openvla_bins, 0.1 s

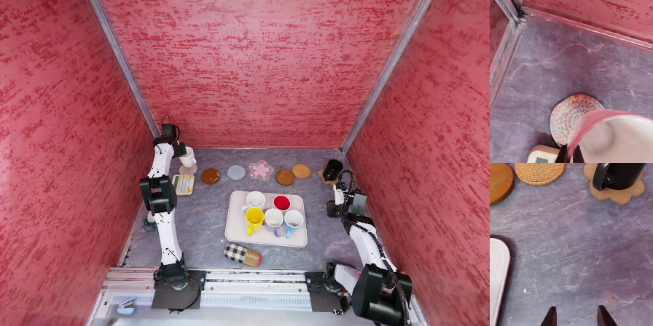R 402 190 906, 2 -7 100, 100 1 -2, 32. L -357 -52 1059, -13 13 98, 96 -24 15, 7. Camera 928, 0 -64 -76

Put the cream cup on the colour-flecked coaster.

128 128 128 128 128 128 84 128 131 131 129 129 128 0
